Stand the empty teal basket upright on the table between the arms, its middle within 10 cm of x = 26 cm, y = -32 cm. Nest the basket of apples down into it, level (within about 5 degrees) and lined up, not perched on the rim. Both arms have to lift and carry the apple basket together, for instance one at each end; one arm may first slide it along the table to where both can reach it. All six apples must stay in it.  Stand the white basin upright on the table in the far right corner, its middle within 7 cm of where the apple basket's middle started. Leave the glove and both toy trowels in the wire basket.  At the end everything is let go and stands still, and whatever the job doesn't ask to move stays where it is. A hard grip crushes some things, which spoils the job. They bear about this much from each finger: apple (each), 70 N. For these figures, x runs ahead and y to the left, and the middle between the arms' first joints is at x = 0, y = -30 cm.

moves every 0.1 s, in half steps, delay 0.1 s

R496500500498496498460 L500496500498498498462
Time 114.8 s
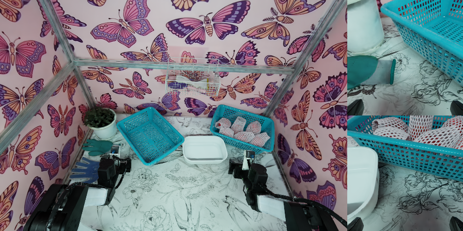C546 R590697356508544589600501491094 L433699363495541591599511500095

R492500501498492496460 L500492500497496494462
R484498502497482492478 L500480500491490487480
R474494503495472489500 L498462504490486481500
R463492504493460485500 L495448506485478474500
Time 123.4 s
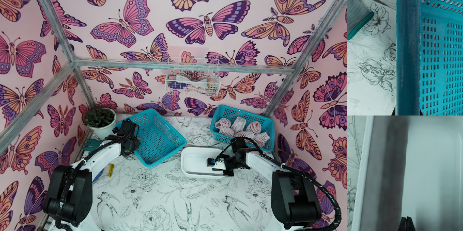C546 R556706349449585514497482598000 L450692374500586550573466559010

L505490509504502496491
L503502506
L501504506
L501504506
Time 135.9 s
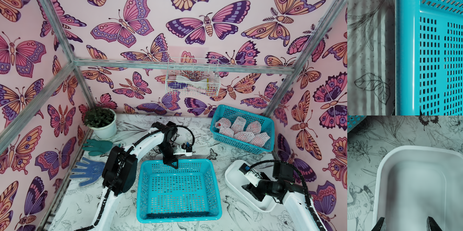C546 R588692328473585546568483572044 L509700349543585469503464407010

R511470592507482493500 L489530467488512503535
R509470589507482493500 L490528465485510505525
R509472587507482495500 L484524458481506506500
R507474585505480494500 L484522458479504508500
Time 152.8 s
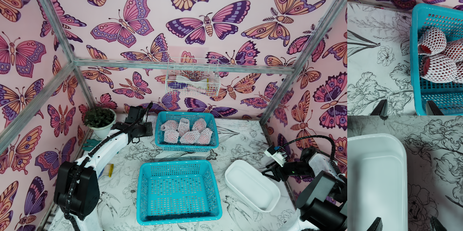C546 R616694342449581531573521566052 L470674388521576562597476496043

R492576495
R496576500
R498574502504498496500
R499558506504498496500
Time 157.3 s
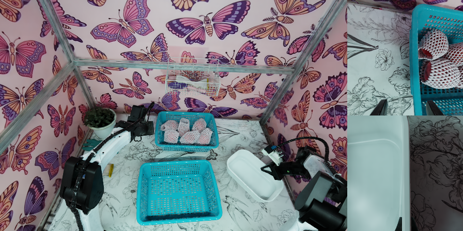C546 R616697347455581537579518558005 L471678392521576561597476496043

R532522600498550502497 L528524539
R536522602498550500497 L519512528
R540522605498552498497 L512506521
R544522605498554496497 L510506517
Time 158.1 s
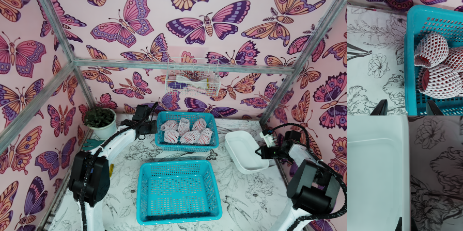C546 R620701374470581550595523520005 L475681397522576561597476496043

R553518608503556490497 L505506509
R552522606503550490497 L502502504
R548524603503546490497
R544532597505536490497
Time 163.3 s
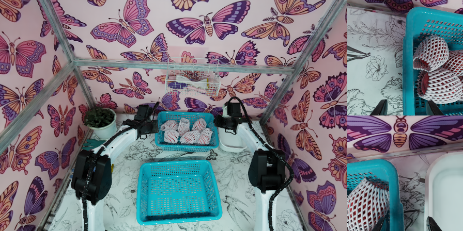C546 R571689416485574566597525494044 L476682398521576562597476497043

R498448504510500501500
R504450502510500501500
R504454500508500501500
R504454500508500501500
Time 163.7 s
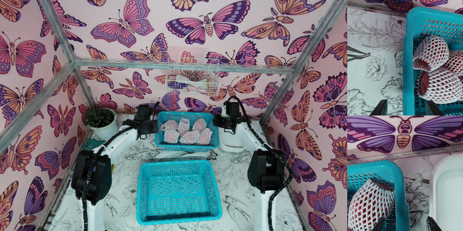C546 R570688416485573567597525495044 L476682398521576562597476497043

R504456500508500501500
R504458500508500501500
R504464498506500501500
R504474498
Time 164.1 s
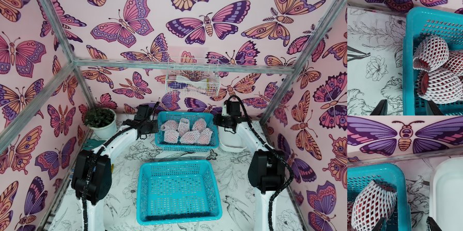C546 R570685417485572568597525495044 L476682398521576562597476497043

R502488500
R502504498
R500510498
R500512498
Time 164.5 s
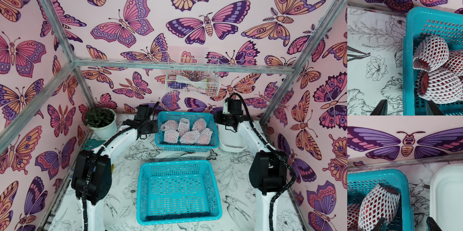C546 R570681417485570570597525496044 L476682398521576562597476497043

R500512498
R500510500
R500510500
R500510500
R500510500
R500508500
R500508500
R500508500
R500508500
R500508500
R500508500
R500508500
R498512500 L502506500
R496518500 L504510498
R494532501 L508524497
R492544503 L513538495
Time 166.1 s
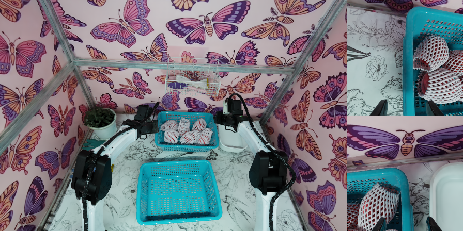C546 R570682416485570569597525496044 L476682398521576562597476497043

R487552505 L517552496500498500500
R483554508 L517556496
R481554508 L514550501
R483542508 L508536505
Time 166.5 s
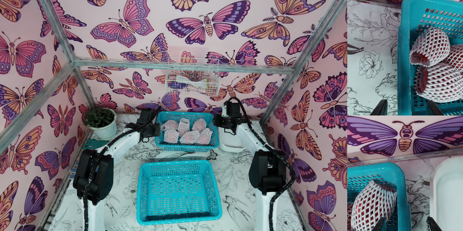C546 R569687416485571569597525496044 L479687396522576561597475496043

R483536506 L503528506
R487530507 L502526504
R487534507 L502532502
R485538505 L502536500
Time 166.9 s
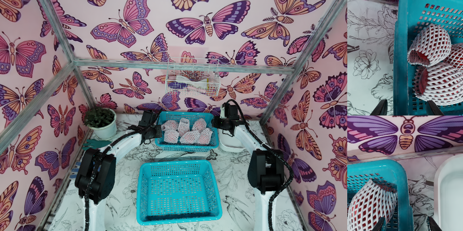C546 R568690417484570570597526496044 L480690397522576561597475496043

R486538503 L502532500
R486538503 L500532500
R486536503 L500530500
R490532503 L500526500
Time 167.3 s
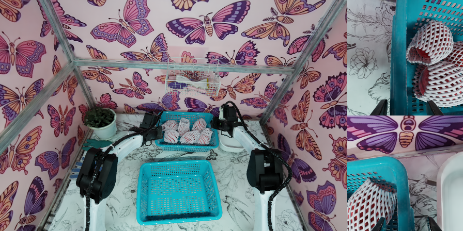C546 R567693417484570570597526496044 L481692396522576561597475496043

R490528501 L498524502
R492524501 L496520502
R492522501 L494518501
R490522499 L494518501
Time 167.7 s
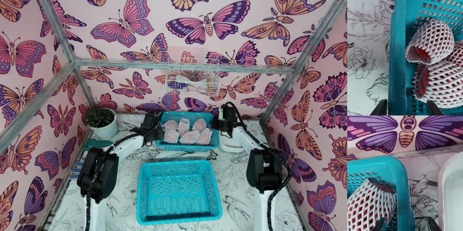C546 R567694418484570570597526496044 L482693396522576562597475496043

R492522499 L494518499
R494514499 L494516499
R498504500 L496512500
hold
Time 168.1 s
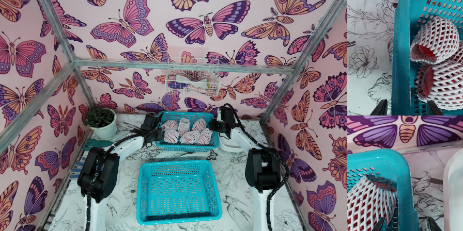C546 R565697417484571569597525496044 L481696396521576562597476497043

R502494500
R502496500
R502496500
R502496500
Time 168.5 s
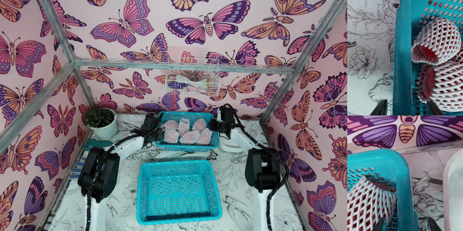C546 R566697417485571569597525496044 L481696397520576562597476497043

R502496500
R502496500
R502496500
R502496500
R500496500
R500496500
R500496500
hold
R502496500
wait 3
R500496500500498500460 L500500498498500500460
R500496500500498500460 L500500500498500500460
R500496500500498500479 L500498500498500500479
R502498500500500498488 L500500500498500500487
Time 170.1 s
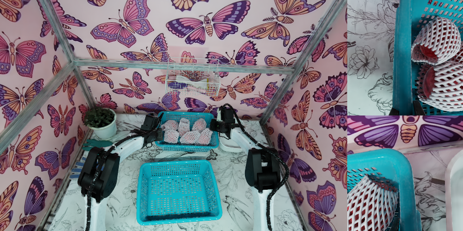C546 R565697417484570569597526496014 L481696397521576562597476497014

R502498500500500498488 L500500500500500500487
R502498500500500498488 L500498500500500500487
R502486500 L500486500
R502474500 L500474500
R502442496 L500444496
R502412496 L501414494
R503372488 L502376484
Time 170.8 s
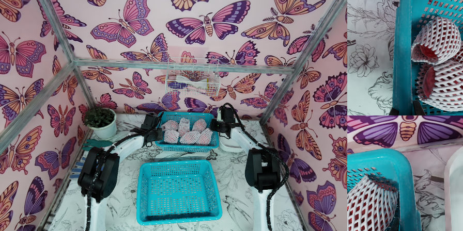C546 R565697416484573567597526495014 L481695396521577560597476498014

R506334484510498499490 L502342478508498499490
R503342494518498500490 L501350488514498499490
R501348508526498501490 L500362502522498500490
R502354522534500499490 L500376518530500499490
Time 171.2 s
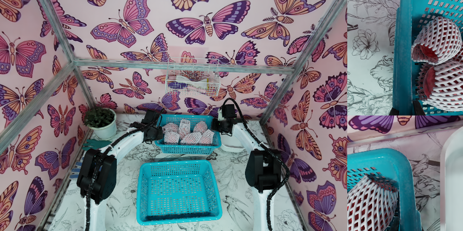C546 R565694411484581557597525493014 L481690390520584550597476502014

R505322513536500500490 L503346506532500497490
R503322514538500500490 L503348508534500497490
R504322521540500500490 L503350514536500498490
R503330528544500500490 L504360524539500496490
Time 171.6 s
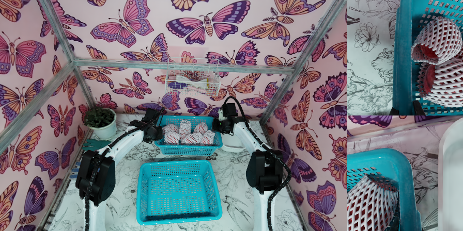C546 R566691408484583554597524492014 L482686387519586548597477503014

R503348534544500500490 L503374530538500498490
R501360534542500500490 L501386530536500498490
R502324516540500500490 L503348510536500498490
R502328516540500500490 L503354508534500497490
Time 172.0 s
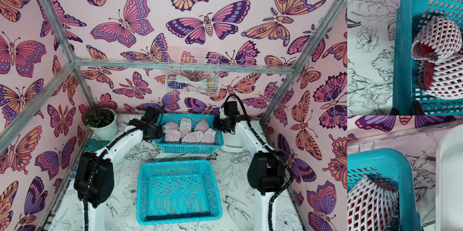C546 R566686408484581556597524493014 L482681387519584550597477502014

R503350514536500500490 L501374508530500497490
R503368494528500499490 L501386486524498496490
R501386472520498500490 L502400462514498497490
R495402451514498499490 L496410439510498497490
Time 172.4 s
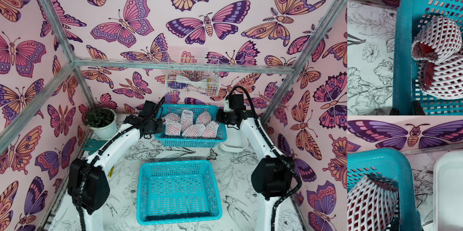C546 R566670407484575564597525495014 L482667386519579558597477500014

R490404439516498500490 L491412427510498497490
R485418432516498502490 L484426420512496499490
R479440432514496501490 L478448417510496499490
R474462435512496501490 L476468419508496499490
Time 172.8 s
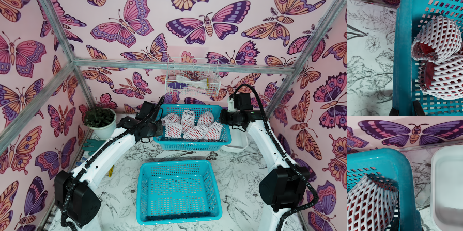C546 R566658394484574565597524496014 L482656372519578559597476500014

R472476439512496501490 L476478423508496499490
R474478441514496501490 L475482427508496499490
R474474443516496502490 L475480427510496499490
R473474445518496502490 L477480429512496499490
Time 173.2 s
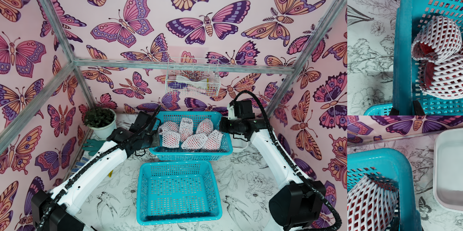C546 R563659382483576563597524497014 L479657359518579558597476502014

R473476445518496502490 L477482429512496499490
R473482445516496502490 L477488431512496499490
R473486447516496502490 L477492431510496499490
R473490447514496501490 L477494429510496499490
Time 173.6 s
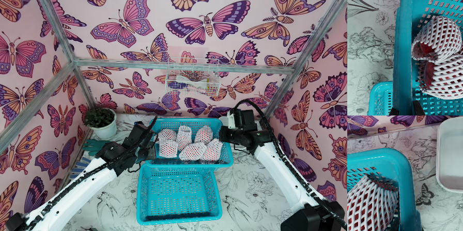C546 R559657369482575564597524499014 L476656345518578559597476503014

R471492447514496501490 L477496429508494499490
R473492445514496501490 L477498429508494499490
R473494445512496501490 L477498429508494501490
R473498445512496501490 L479502430506494499490
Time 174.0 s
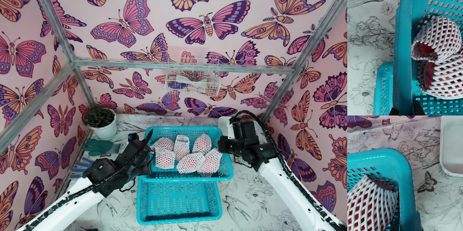C546 R556657357481574565597525500014 L473656332517578561597476503014

R473502445510496501490 L479506428506494501490
R475510449510496501490 L481514432504494500490
R478514458508496501490 L484516442504494500490
R481516468506496501490 L487516454
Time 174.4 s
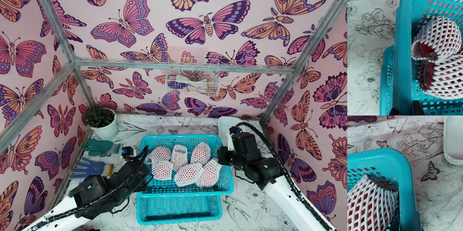C546 R553658345480572566597525502014 L471657319516576563597477504014

R485510488506498499490 L490512475
R487508493506498499490 L492510479
R488508495508498501490 L492510481
R489510493508498501490 L494510481
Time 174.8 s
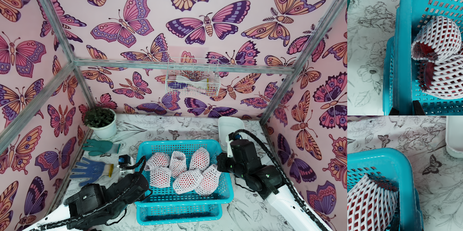C546 R552659339479572566597525503014 L469658313516576563597476505014

R490510495508498501490 L493510485
R488506501508498499490 L493508487
R487504505508498499490 L493506493
R489504505508498499490 L493506493
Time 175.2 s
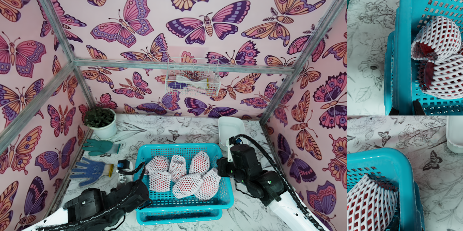C546 R551660336479572566597525503014 L469659309516576563597476504014

R490506503506498499490 L495508491502496500490
R490508503506498499490 L495508491
R491506507508498499490 L494506495
R491504511508498499490 L496506502
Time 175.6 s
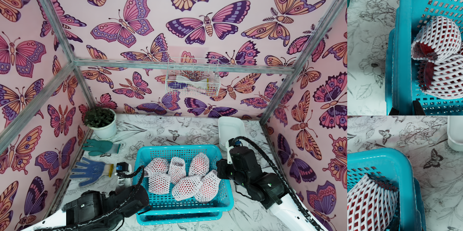C546 R551661334479572565597525504014 L469660307516576563597476505014

R492502515508500499490 L498504504
R492500517508498499490 L497504506504496500490
R492500517508498499490 L497504506504496500490
R492500517508500499490 L497504506504496500490
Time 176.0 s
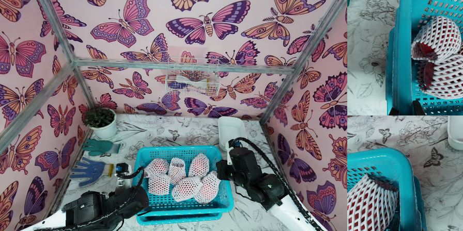C546 R551661334479573565597525504014 L469660307516577562597476505014

R492498517508500499490 L497502506
R494496516508500499490 L497498506
R496496516508500499490 L499498506
R497496514 L502500504
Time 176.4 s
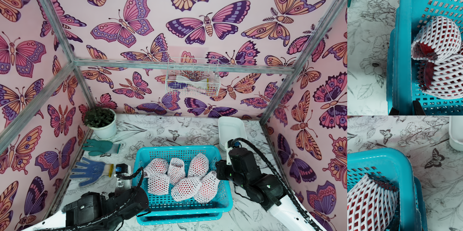C546 R550662334478572566597526504014 L468660307515576563597477505014

R499498510
R501498506
R502500504 L504502500
L504502500
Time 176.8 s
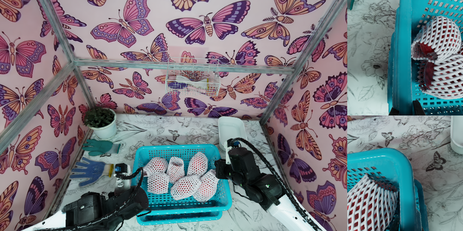C546 R549661335478570568597526505014 L468660308514575565597477505014

L504502500
L506502499
L506502499
L504502498
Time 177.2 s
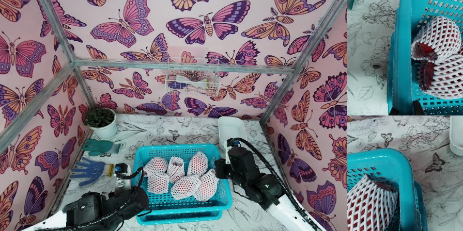C546 R550661336478570568597524505014 L468660308514575565597477506014

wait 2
R500508498 L502508498
R500516498 L502514498
R500532498 L502532496
R500542498 L502544496
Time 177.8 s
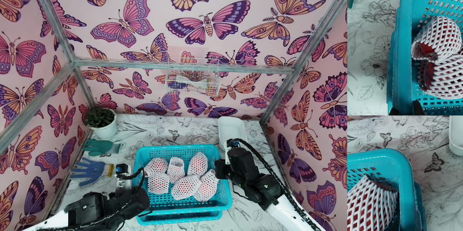C546 R550663336479570568597524505014 L468662308514575564597477506014

R502556496 L502558498
R502562498 L504564498
R502564498 L504566498
R502562500 L502566500
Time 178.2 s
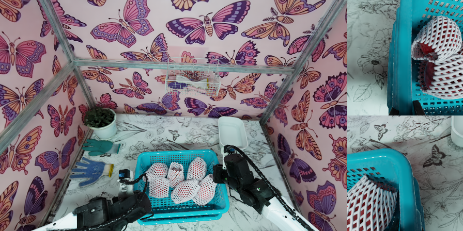C546 R550676335480572567597523505014 L468674307513577563597477507014

R500556502 L502562502
R498554504 L502560504
R495548506 L500552504
R495544508504498504490 L498546504
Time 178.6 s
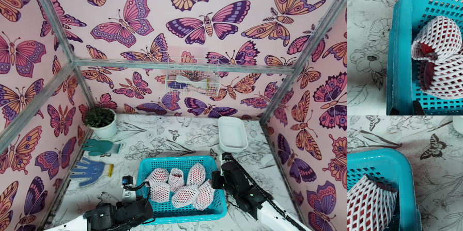C546 R551686334480572567597523504014 L469685307514577563597477506014

R495532508504498504490 L498536504
R495526508504498504490 L498528504
R496528502499498506490 L498524500
R496530496493498505490 L499526494
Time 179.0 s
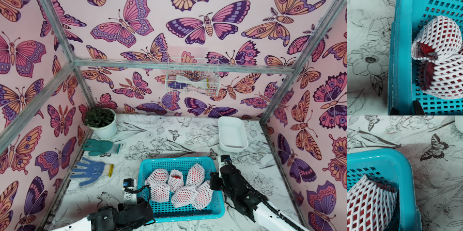C546 R550690336480568571597523506014 L468689308513573567597477506014

R499530490490498503490 L501526490494502499490
R501530488488498503490 L503526486490502497490
R502532484488500503490 L501526486490502497490
R502532484486500503490 L501526486488502497490
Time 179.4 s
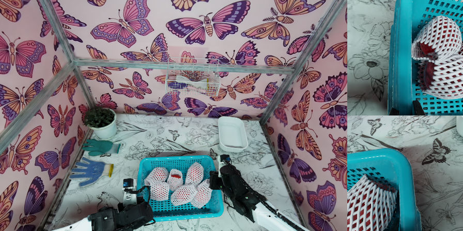C546 R550690337479566572597523507014 L468689309513572568597477505014

R502530484486498503530 L501526486488502497529
R502530484486498503530 L504526484488502497529
R500530482486498503522 L502528482486504499522
R503534474482498500500 L490526483487504507500
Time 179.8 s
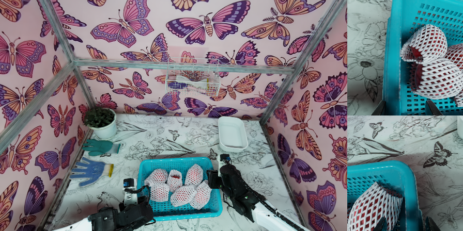C546 R549689338478564573597525507042 L470689309516571569596472506041

R505532474482498498500 L488526483489504509500
R506526479486498499500 L488526483489504509500
R508512483488500497500 L485516484489504509500
R509496489492500497500 L483504486489502509500
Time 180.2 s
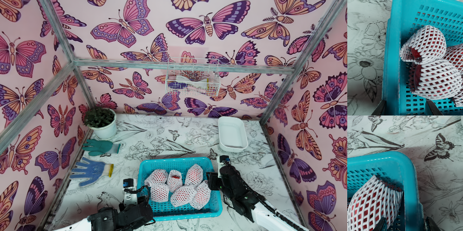C546 R549692336477568570597525507042 L470690309517572568596472506041

R511464495 L481470492495502508500
R514432501 L478436502503498506500
R520392502506500503500 L471398505508496503500
R526376497506498501500 L461376504510496503500
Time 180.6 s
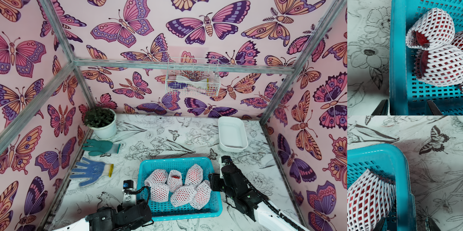C546 R552689335479571567597525504042 L469689305517577561597475505041

R532386483 L448380497510496505500
R535402473498494496500 L439394492507496511500
R529434469495494493500 L441422492507496513500
R523452470495494493500 L448440493507496513500
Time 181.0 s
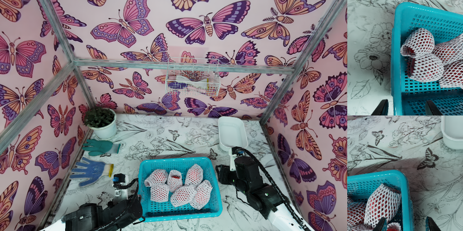C546 R557671335478568570596527503042 L465672304521576562595470505041

R510472477497494494500 L460462500507496513500
R505480486498494496500 L471472505509496509500
R503482494502494496500 L479474510511496507500
R500476500506496497500 L485472511512496503500
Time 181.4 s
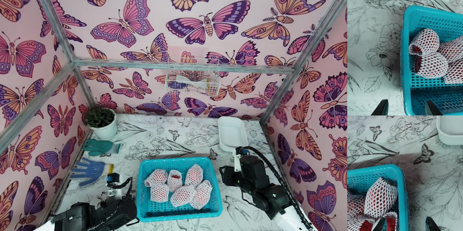C546 R559670332479572567597526503042 L461669302517578561596474506041

R500474502508496499500 L487470513512496501500
R498472502508496499500 L489470513512496501500
R498474502508496499500 L491472513512496501500
R498482502 L491482511510496501500
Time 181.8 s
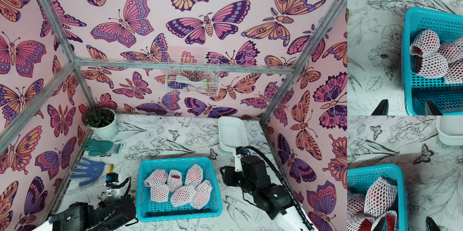C546 R559668332479571567597525504042 L460667302517577561596474506041

R500494502 L493490509508498503500
R500500500 L495496506
hold
hold
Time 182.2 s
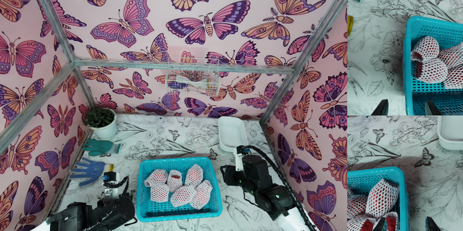C546 R559666332478570568597525506042 L459666303515575565596475507041

hold
hold
hold
hold
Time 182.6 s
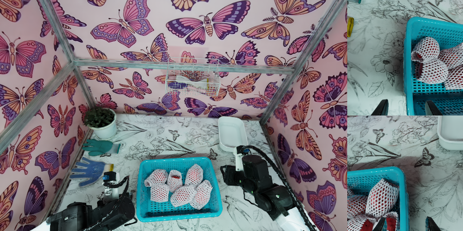C546 R559666332478570568597525506042 L459666304515575565597475506041

hold
hold
hold
hold
